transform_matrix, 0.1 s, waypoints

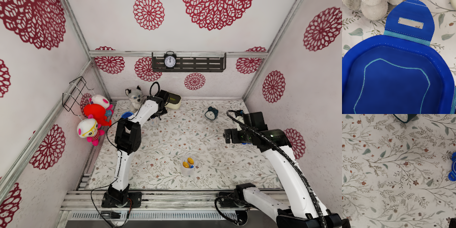R 248 -269 261, 57 4 -82, 8 -100 0, 92. L 493 162 126, 42 25 -87, 47 -88 -2, 93. Camera -130 53 879, 64 0 -77, 0 -100 0
right matrix: 0.817 0.082 0.570 0.248 0.070 -0.997 0.044 -0.269 0.572 0.004 -0.820 0.261; gripper: 0.092
left matrix: 0.773 0.474 0.422 0.493 0.406 -0.880 0.246 0.162 0.488 -0.019 -0.873 0.126; gripper: 0.093

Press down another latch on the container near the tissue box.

right matrix: 0.820 0.080 0.567 0.248 0.067 -0.997 0.044 -0.268 0.569 0.002 -0.823 0.261; gripper: 0.093
left matrix: 0.762 0.479 0.436 0.493 0.415 -0.878 0.239 0.163 0.497 -0.002 -0.868 0.132
